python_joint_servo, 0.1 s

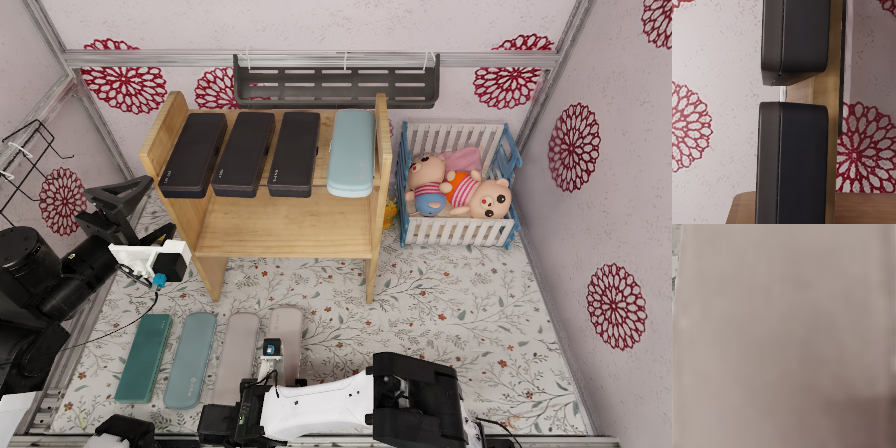R joints 87 113 76 -50 38 85, 126 55 67, 63 0 -77, 0 -100 -1, 76. L joints -12 46 67 -25 15 87, 260 205 450, 89 -45 -5, -7 -2 -100, 91. Camera -127 -64 883, 64 0 -77, 0 -100 0
right.servo_j([1.511, 1.965, 1.321, -0.869, 0.666, 1.491])
right.gripper.move(0.076)
left.servo_j([-0.208, 0.805, 1.166, -0.435, 0.256, 1.523])
left.gripper.move(0.091)

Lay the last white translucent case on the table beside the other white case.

right.servo_j([1.512, 2.026, 1.281, -0.774, 0.710, 1.486])
right.gripper.move(0.035)
left.servo_j([-0.197, 0.897, 1.147, -0.265, 0.337, 1.567])
